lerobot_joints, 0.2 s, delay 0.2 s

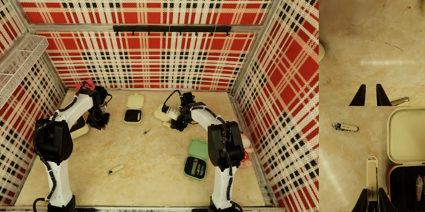R joints 13 115 85 -41 -20 -46, 427 -141 69, 23 41 -88, 88 -47 0, 17. L joints -11 119 102 -73 0 -9, 394 236 90, -1 1 -100, -3 -100 -1, 15. Camera -121 -60 883, 64 0 -76, 0 -100 1
{"right_j1.pos": 13.4, "right_j2.pos": 114.8, "right_j3.pos": 84.9, "right_j4.pos": -40.6, "right_j5.pos": -20.3, "right_j6.pos": -46.0, "right_grip.pos": 19, "left_j1.pos": -11.4, "left_j2.pos": 119.4, "left_j3.pos": 102.2, "left_j4.pos": -72.5, "left_j5.pos": -0.2, "left_j6.pos": -9.1, "left_grip.pos": 17}

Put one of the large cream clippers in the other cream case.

{"right_j1.pos": 5.0, "right_j2.pos": 129.6, "right_j3.pos": 105.6, "right_j4.pos": -52.2, "right_j5.pos": -22.8, "right_j6.pos": -56.7, "right_grip.pos": 0, "left_j1.pos": -11.4, "left_j2.pos": 119.4, "left_j3.pos": 102.2, "left_j4.pos": -72.5, "left_j5.pos": -0.2, "left_j6.pos": -9.1, "left_grip.pos": 16}
